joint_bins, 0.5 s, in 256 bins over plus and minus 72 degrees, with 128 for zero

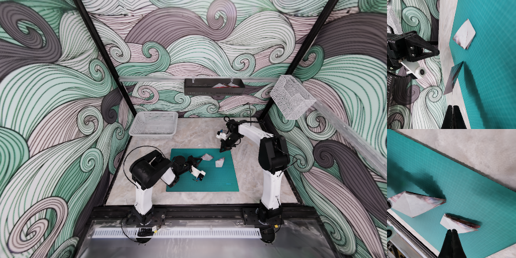R joints 14 124 96 -68 -28 -9, 362 -133 70, -18 44 -88, 33 -82 -47, 0. L joints -36 114 25 71 18 94, 303 12 63, 54 -80 -27, -17 21 -96, 1. Camera -58 59 800, 65 0 -76, 0 -100 0

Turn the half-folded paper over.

128 128 129 128 128 128 0 128 133 128 133 128 128 0
